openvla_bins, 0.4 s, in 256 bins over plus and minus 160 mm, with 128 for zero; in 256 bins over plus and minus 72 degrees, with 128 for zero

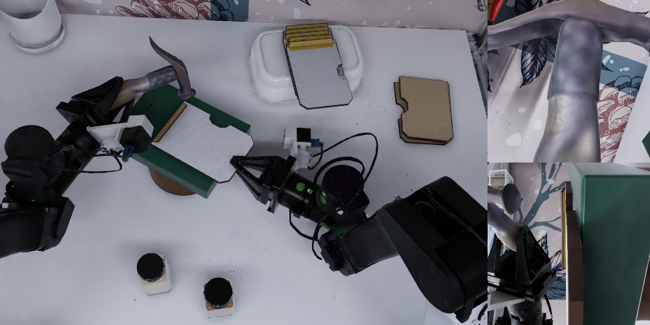R -9 2 794, -88 -44 20, -3 46 89, 5. L -195 -113 758, 50 -78 39, 34 58 74, 31. Camera 833, 4 -45 -89

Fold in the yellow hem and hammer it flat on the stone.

128 128 128 128 128 128 0 122 127 125 141 126 135 2
